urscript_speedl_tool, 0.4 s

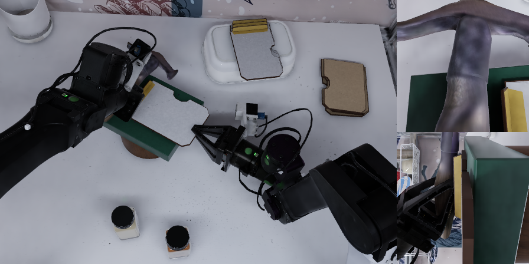R 29 707 363, -87 1 50, 1 100 -1, 5. L -119 687 454, 19 70 68, 84 25 -49, 31. Camera 833, 4 89 45, 100 -4 0

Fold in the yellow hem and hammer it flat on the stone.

speedl(in_tool([0.000, 0.000, 0.000, 0.00, 0.00, 0.00]), a=5) # right
rq_move(255) # right
speedl(in_tool([0.029, 0.047, -0.020, -0.08, 0.04, 0.09]), a=5) # left
rq_move(253) # left
